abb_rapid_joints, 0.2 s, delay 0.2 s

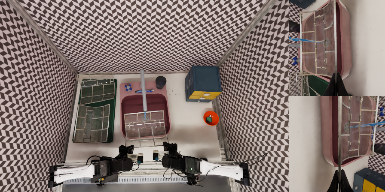R joints 81 53 45 -51 33 -28, 127 -98 176, 60 34 -73, 76 5 65, 2. L joints -83 44 42 -50 -30 26, 112 105 182, 55 -46 -70, -79 -3 -61, 2. Camera 89 27 1150, 35 0 -94, -1 -100 0
T_ROB_R: MoveAbsJ [81.2,53.3,45.3,-51.1,33.3,-28.5], vmax, fine, tool0;
T_ROB_R: g_MoveTo 1.6;
T_ROB_L: MoveAbsJ [-83.3,44.2,41.7,-49.9,-29.9,26.0], vmax, fine, tool0;
T_ROB_L: g_MoveTo 1.8;

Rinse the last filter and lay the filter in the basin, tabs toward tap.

T_ROB_R: MoveAbsJ [82.0,66.4,51.1,-41.2,30.9,-33.6], vmax, fine, tool0;
T_ROB_R: g_MoveTo 0.0;
T_ROB_L: MoveAbsJ [-100.6,36.4,42.7,-74.0,-42.3,0.2], vmax, fine, tool0;
T_ROB_L: g_MoveTo 0.0;
